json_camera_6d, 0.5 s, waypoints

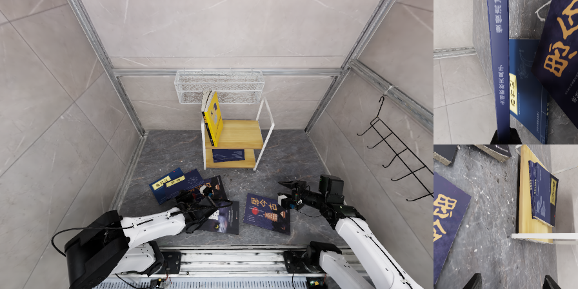R 280 191 689, -65 -12 75, -2 -98 -17, 48. L -156 220 724, -43 -31 85, 23 87 44, 8. Camera 801, 0 -65 -76
{"right": {"position": [0.280, 0.191, 0.689], "rotation": [-0.763, 0.129, -0.634, -0.025, -0.985, -0.172], "gripper": 0.048}, "left": {"position": [-0.156, 0.220, 0.724], "rotation": [0.871, -0.389, 0.301, 0.234, 0.866, 0.442], "gripper": 0.008}}

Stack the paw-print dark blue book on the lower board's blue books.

{"right": {"position": [0.280, 0.191, 0.689], "rotation": [-0.763, 0.132, -0.633, -0.025, -0.984, -0.175], "gripper": 0.049}, "left": {"position": [-0.011, 0.208, 0.710], "rotation": [0.982, -0.163, 0.099, 0.090, 0.856, 0.508], "gripper": 0.000}}
